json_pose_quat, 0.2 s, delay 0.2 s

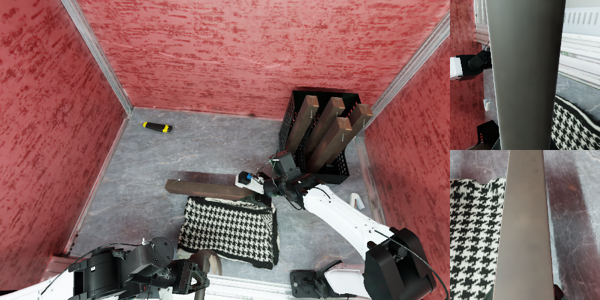R 265 -57 141, 9 75 -65, 99 -13 -1, 35. L 7 69 213, -17 -76 -63, 1 64 -77, 28. Camera 6 5 853, 52 0 -85, -1 -100 -1
{"right": {"position": [0.265, -0.057, 0.141], "rotation": [0.279, -0.684, -0.598, -0.310], "gripper": 0.035}, "left": {"position": [0.007, 0.069, 0.213], "rotation": [0.078, -0.041, -0.902, 0.423], "gripper": 0.028}}

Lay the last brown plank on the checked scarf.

{"right": {"position": [0.210, -0.104, 0.143], "rotation": [0.378, -0.524, -0.709, -0.283], "gripper": 0.000}, "left": {"position": [0.007, 0.069, 0.214], "rotation": [0.077, -0.040, -0.902, 0.423], "gripper": 0.000}}
